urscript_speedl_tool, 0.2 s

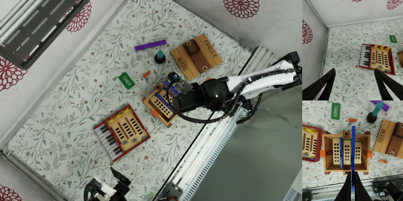R 128 802 169, -23 94 24, 72 0 70, 6. L -169 762 -145, -57 63 52, 69 3 72, 88. Camera 985, 0 98 19, 100 0 0

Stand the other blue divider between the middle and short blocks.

speedl(in_tool([0.000, 0.000, 0.000, 0.00, 0.00, 0.00]), a=5) # right
rq_move(255) # right
speedl(in_tool([-0.001, -0.027, -0.002, 0.04, -0.08, -0.14]), a=5) # left
rq_move(10) # left
